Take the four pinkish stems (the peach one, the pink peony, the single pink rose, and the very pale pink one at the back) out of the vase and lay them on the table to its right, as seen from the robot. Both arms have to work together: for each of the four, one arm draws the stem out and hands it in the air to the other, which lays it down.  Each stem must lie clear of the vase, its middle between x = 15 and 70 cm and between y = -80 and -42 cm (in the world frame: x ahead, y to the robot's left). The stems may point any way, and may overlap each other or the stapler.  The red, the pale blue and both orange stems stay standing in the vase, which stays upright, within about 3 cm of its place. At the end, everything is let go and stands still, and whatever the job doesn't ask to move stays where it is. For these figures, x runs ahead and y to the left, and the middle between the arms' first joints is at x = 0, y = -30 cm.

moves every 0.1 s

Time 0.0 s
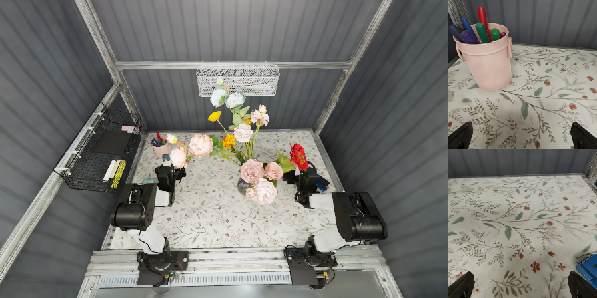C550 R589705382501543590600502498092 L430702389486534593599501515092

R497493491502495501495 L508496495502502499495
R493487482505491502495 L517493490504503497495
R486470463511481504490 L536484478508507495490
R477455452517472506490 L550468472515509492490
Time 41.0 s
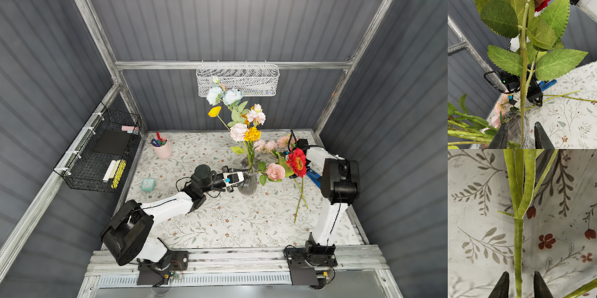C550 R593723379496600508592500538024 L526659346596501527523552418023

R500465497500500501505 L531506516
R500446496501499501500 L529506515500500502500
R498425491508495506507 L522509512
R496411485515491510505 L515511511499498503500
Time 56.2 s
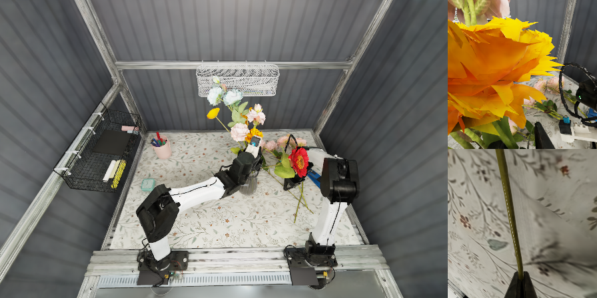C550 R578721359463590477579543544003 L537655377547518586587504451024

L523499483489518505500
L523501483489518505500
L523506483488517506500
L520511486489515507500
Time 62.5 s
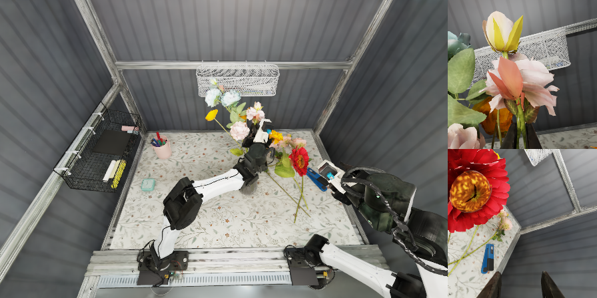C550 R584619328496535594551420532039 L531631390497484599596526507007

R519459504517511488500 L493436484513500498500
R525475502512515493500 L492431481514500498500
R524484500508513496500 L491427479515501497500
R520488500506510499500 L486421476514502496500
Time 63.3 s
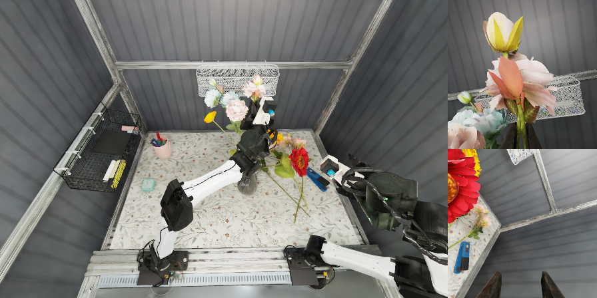C550 R588612329507525596543412520039 L525598385493468594597519514007

R508493500504505504500 L472405465508506495500
R506495500503503502500 L476416468506506496500
R503499500 L480424470505507497500
L490447476504508496500
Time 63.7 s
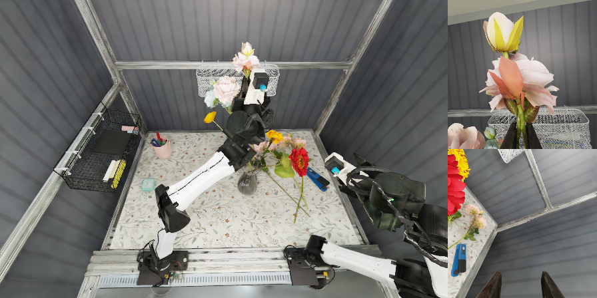C550 R590610329510522597546413515039 L515571378491461592599508514007

R498502500 L502470483503509496500
R498501500 L516495493501510496500
L523505497500510496500
L525508498501511493500
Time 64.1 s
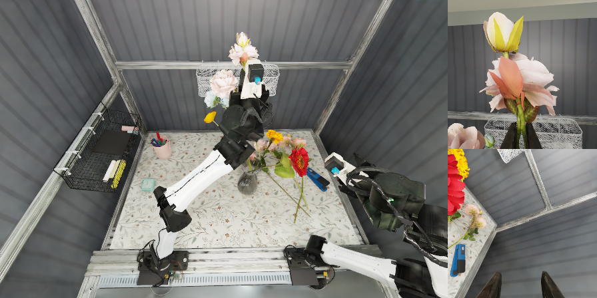C550 R590610329510522597546413515039 L515567377492461592600502509007

L523506496502512489500
L526508494504515479500
L531512494506518471500
L537517494507521464500
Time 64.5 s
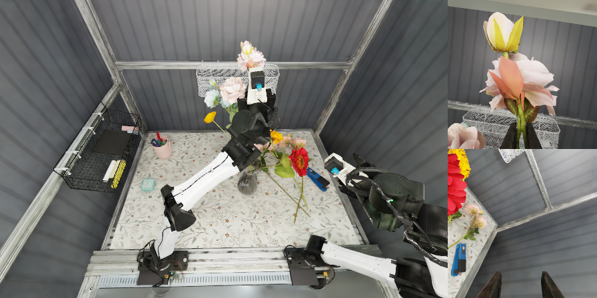C550 R590611329510522597546413516039 L522572378495461592599483499007

L540521494507522460500
L545521480507524458500
L548519466507525457500
L546513455507525459500
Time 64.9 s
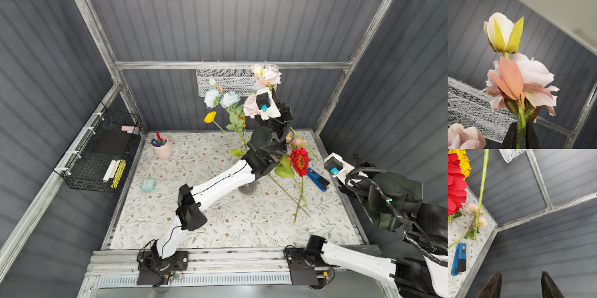C550 R590611329510523597546412516039 L539584374500459591585451478007

L541509451506523462500
L526503462505517470500
L514498473504512477500
L502493484503507485500
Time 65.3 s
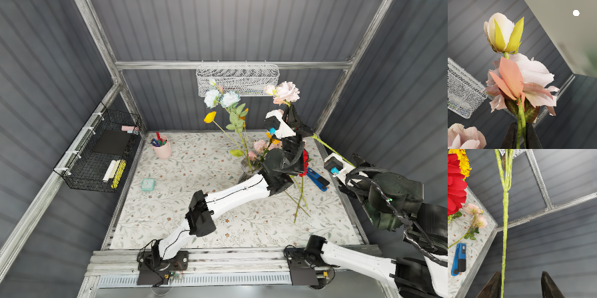C550 R590611329510523597546413516039 L550588363504456590565433464007

L497491489503504490500
L496491492502502494500
L497492493502502496500
L499493494501502498500
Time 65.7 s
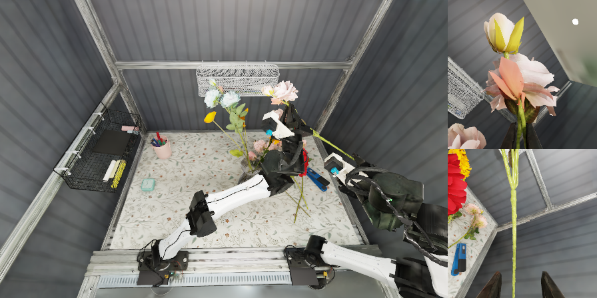C550 R590611329510523597546413516039 L548587363502455589560429463007

L501495494
L501496495
L501496495
L501496496
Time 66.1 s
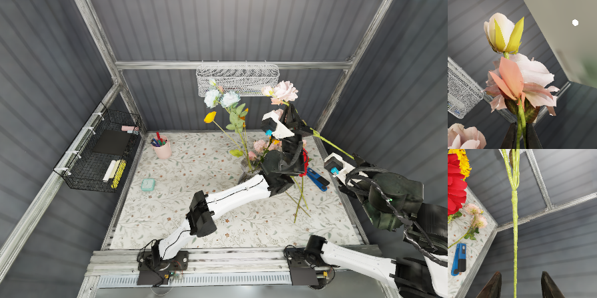C550 R590611329510523597546413516039 L548587362502455589559429463007

L501496496
L500496497
L499496498
L499497499
L499497499
L498496499
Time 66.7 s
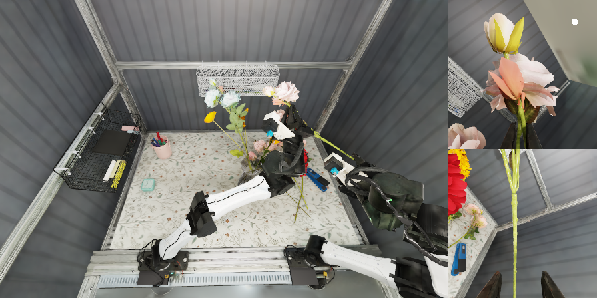C550 R590611329510523597546413516039 L549587362503455589559429462007

L498496499
L498496499
L498496499
L498496499
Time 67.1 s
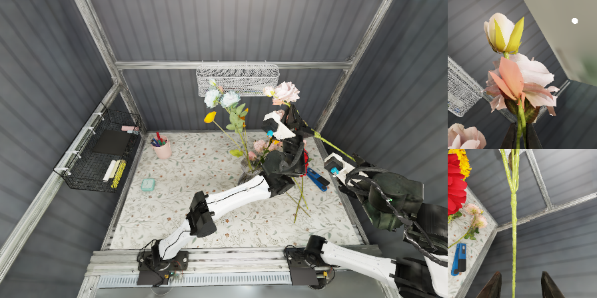C550 R590611329510523597546413516039 L549587362503455589560429462007

L498496499
L498497499
L499499500
L499500500
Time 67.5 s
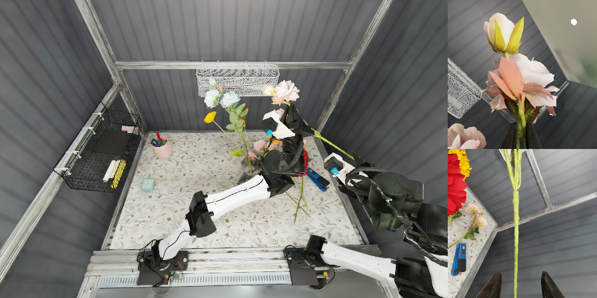C550 R590611329510523597546413516039 L549586361503455589559429462007

hold
hold
hold
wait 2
R501501503
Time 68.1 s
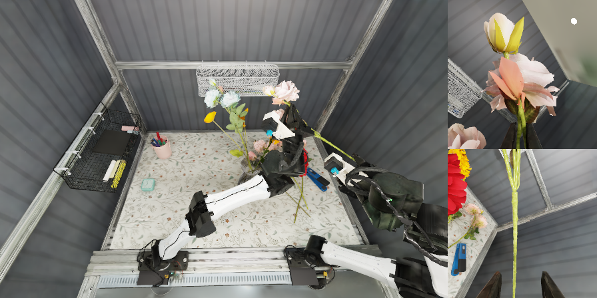C550 R590610329510523597546412516039 L549586361504455589560429462007

R501503505
R501507512500500502500
R494509517501494503500
R490510525502490503495
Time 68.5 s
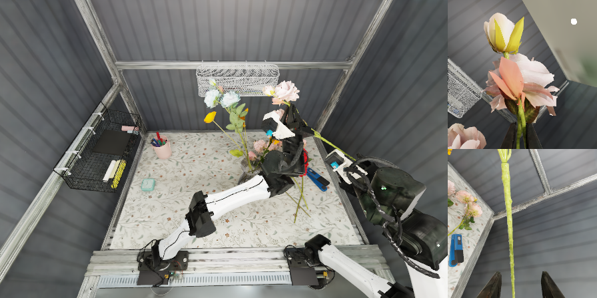C550 R597614332524525594548413511038 L549586361504455589559429462007

R484508531503486503495
R479505534504483503495
R479502534505484502500
R483500529504488501500
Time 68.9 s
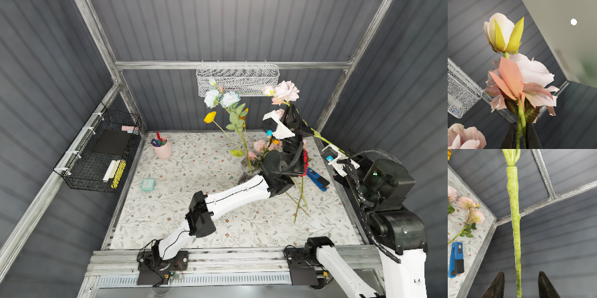C550 R595617341517525595549414514033 L549586361503455589559429462007

R487500522503491501500
R491498513503494501495
R495498506503496501495
R496499503502497500500
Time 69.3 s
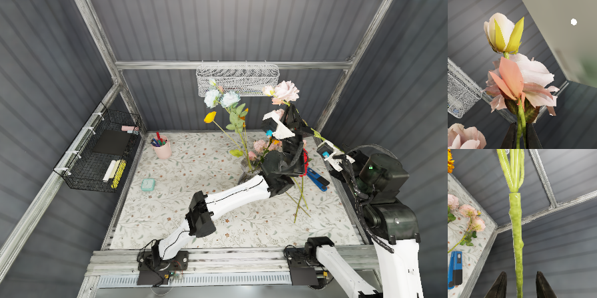C550 R593617345512523597549414514028 L549586361503455589559429462007

R497501502501497500500
R498502502
R498502502
R498502501500498500495
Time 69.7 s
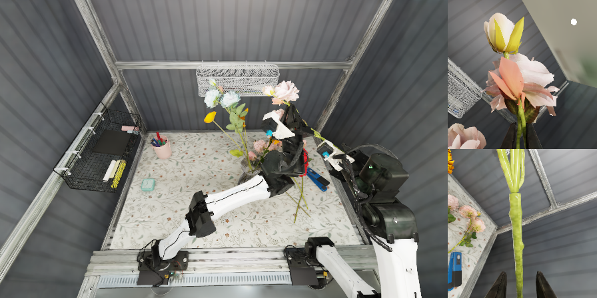C550 R593617345511523597549414515027 L549586361503455589559429462007

R497500500500498500495
R498500499500499500490
R499500499500500500490
R500500499500500500490
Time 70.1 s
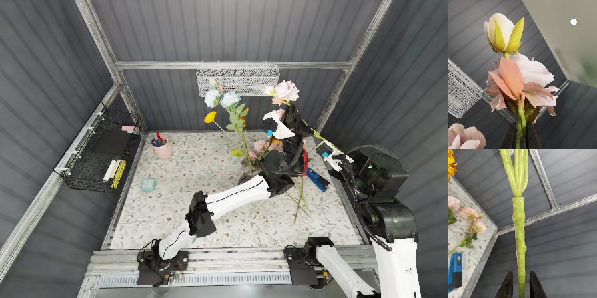C550 R593617345510523597549414515014 L549586361503455589559429462007

R501500499500501500492
R501500499500501500494
R501500499500501500495
hold
